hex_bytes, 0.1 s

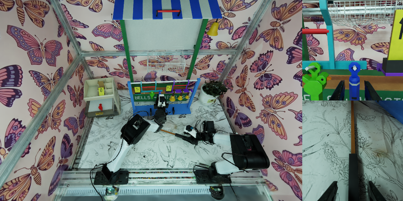R 237 863 368, -76 59 28, 35 0 94, 42. L 62 696 608, -5 -23 97, 100 0 5, 26. Camera 903, -1 78 63, 100 1 0

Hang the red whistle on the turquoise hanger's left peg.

8008008008008008008767DF7F87A07FB7E57FFB46
